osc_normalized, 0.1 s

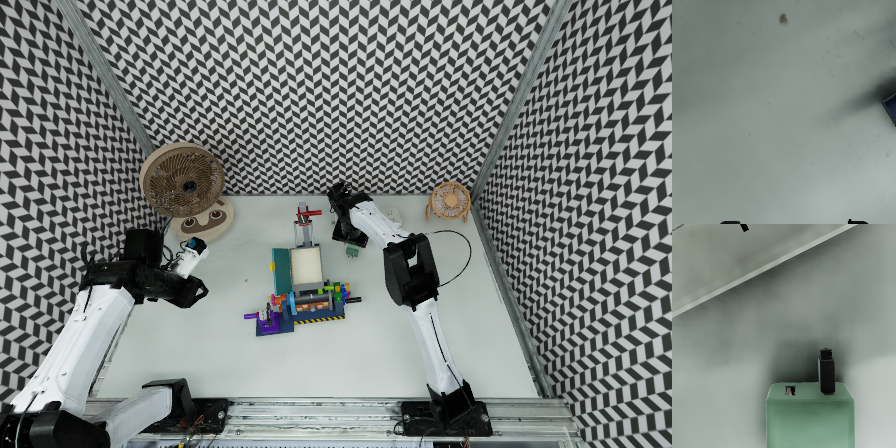R 489 -99 55, 28 -5 -96, -31 -95 -4, 61. L 245 292 184, 39 -17 -90, -41 -91 0, 38. Camera -114 -60 871, 64 1 -77, 1 -100 -1

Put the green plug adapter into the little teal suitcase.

[0.001, 0.000, 0.004, -0.002, -0.007, 0.003, -0.32, 0.000, 0.000, 0.000, 0.000, 0.000, 0.000, 0.17]
